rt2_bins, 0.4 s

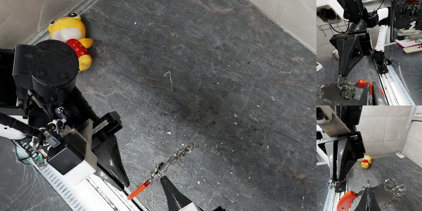R 143 -24 352, 25 95 -16, 97 -25 0, 1. L 100 34 354, -14 -97 -21, -97 18 -17, 7. Camera 145 -2 750, 19 18 -97, 70 -71 0

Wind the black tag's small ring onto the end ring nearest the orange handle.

0 129 128 128 127 129 128 255 127 127 128 128 127 127 243
